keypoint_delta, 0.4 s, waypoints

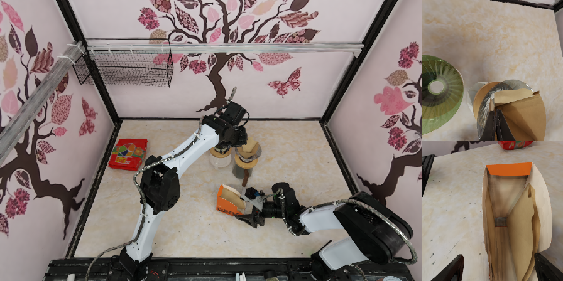R 117 823 360, -85 46 26, 31 5 95, 78. L 112 692 584, 40 81 43, 92 -36 -17, 0. Camera 885, 0 76 65, 100 0 0

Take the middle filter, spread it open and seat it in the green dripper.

R481498514500496525503489507 L497516499501495508510492507
